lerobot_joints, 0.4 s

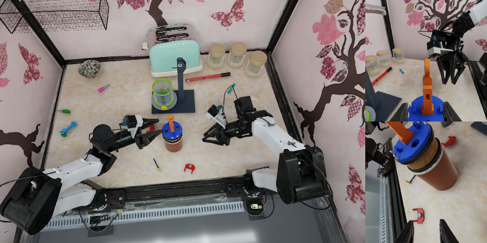R joints 8 72 37 -43 -58 -38, 189 -142 131, 2 86 -51, 78 -33 -53, 32. L joints -30 69 15 57 41 -1, 211 43 216, 29 -96 2, -96 -30 -2, 39. Camera -133 -28 915, 45 -3 -89, -8 -100 -1
{"right_j1.pos": 8.1, "right_j2.pos": 71.9, "right_j3.pos": 36.7, "right_j4.pos": -43.1, "right_j5.pos": -58.2, "right_j6.pos": -37.8, "right_grip.pos": 33, "left_j1.pos": -29.9, "left_j2.pos": 69.5, "left_j3.pos": 14.7, "left_j4.pos": 56.9, "left_j5.pos": 41.3, "left_j6.pos": -0.8, "left_grip.pos": 41}

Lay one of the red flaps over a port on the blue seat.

{"right_j1.pos": 8.1, "right_j2.pos": 71.9, "right_j3.pos": 36.7, "right_j4.pos": -43.1, "right_j5.pos": -58.2, "right_j6.pos": -37.8, "right_grip.pos": 34, "left_j1.pos": -28.3, "left_j2.pos": 68.1, "left_j3.pos": 13.5, "left_j4.pos": 54.1, "left_j5.pos": 43.7, "left_j6.pos": -0.1, "left_grip.pos": 41}
